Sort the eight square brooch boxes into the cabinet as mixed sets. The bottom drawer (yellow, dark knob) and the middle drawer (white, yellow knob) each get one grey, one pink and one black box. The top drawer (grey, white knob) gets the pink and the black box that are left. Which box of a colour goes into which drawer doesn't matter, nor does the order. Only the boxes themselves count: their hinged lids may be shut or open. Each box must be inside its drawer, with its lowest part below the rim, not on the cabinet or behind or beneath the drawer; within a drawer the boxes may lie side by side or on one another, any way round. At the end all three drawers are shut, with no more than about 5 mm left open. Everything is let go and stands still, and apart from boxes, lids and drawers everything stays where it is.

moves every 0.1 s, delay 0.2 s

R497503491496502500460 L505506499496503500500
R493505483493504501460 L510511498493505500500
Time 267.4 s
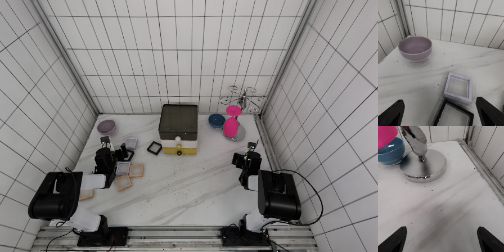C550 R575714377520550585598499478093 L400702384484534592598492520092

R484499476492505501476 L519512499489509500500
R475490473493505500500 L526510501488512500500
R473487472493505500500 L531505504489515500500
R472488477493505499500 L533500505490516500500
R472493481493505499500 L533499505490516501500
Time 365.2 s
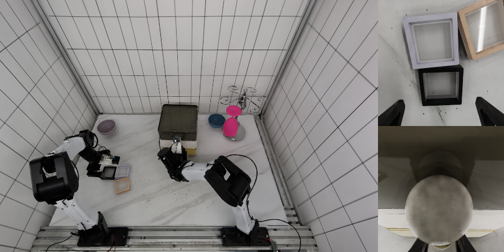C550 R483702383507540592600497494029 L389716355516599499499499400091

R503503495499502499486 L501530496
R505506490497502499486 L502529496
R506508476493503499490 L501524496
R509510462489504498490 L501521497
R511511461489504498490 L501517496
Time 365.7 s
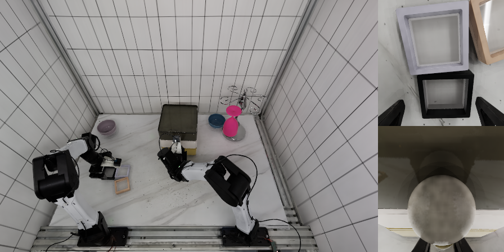C550 R483702383507540591600497493029 L389724355516599500499500400091

R512511456487504498490 L501516495497500499500
R513511452487503498490 L502515494497500499500
R514511454487503498490 L502514493496500499500
R515510450486503498490 L502512492497499499466
R515510448486503498490 L502511492496500498466
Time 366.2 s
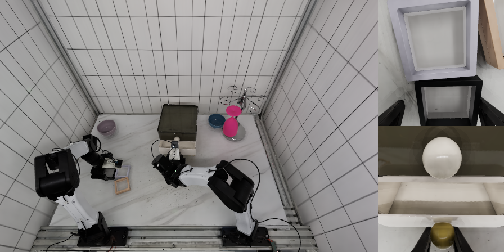C550 R481702369509548587600497492030 L389727356516599501499501400091

R515510453487503498490 L502510492496500498482
R515509452486503498490 L502510492496500498490
R514508450486503498490 L502510492496500498490
R514507456487503499490 L502510492496500498490
R512506457487502499490 L504500487494499498490
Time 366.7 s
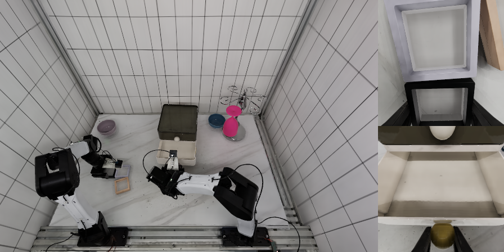C550 R480703354508556583600497492030 L389727356516599500499501400069

R509504459487501500490 L506490481491499497490
R508503467489500500490 L508475480491499497490
R507503475491500500490 L510461482492498497490
R507502483493499500490 L510453490495498498490
R507502487493499500490 L515449495499497499490
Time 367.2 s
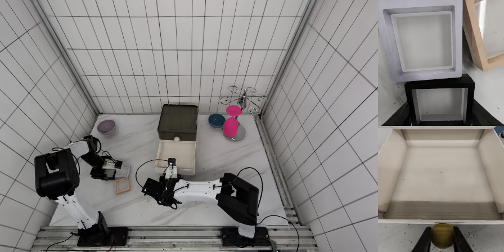C550 R480703343508561579600497493030 L390724351518598493499493400069

R506502488494499500490 L522450496499497499490
R506502489494499500490 L528452495499497499490
R506502489494499500522 L533454498500497499490
R506502489494499500522 L535456499501496498490
R506501490495499500516 L536458500502496498490
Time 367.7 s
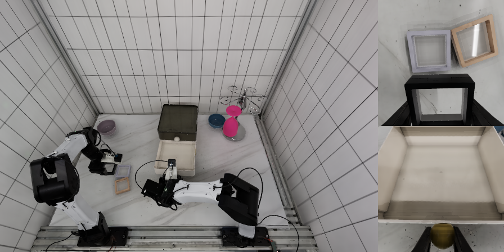C550 R480703342508562578600497493034 L396708353517598494500494400069

R506498493 L540464501502496498490
R506498497 L543469502502496498490
R506500499 L546473502503496497490
R506501496500501498500 L546475502503495497490
R507499492500502498500 L546476503503495497490
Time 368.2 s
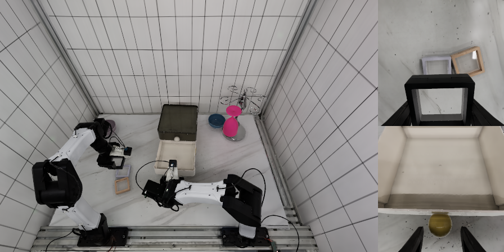C550 R481703339506566575600497494050 L411698355516599495500495400069

R507496488500503498500 L547476503504496497490
R505495491 L533480502503496497490
R507490486501501499500 L533483501502496497490
R507485480501499500500 L536483501501496497490
R509481473501497501500 L544482502502497497490
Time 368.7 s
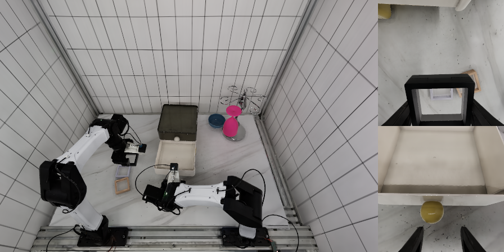C550 R483704335509567573600494493050 L427693356517599498500497400069

R508486481 L534487501501498497490
R519493485500496498500 L533489501500497497490
R527497487499493497500 L535488502500497498490
R533497483498490497500 L543486504501498498490
R519494488498491498500 L534489501
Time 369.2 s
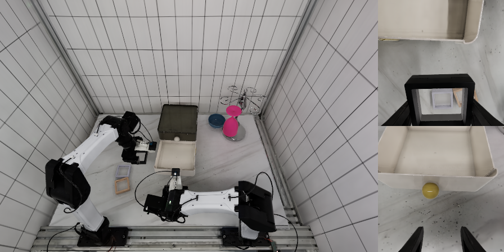C550 R488699326504568573600496498050 L440689358518598499501499400069

R519496492497489497500 L532490502501498498490
R525502494497486495500 L533491503501498498490
R535504493496483493500 L542489507503498497490
R523500495497486496500 L535491504502499498490
R520498500496484496500 L534497504502499498490
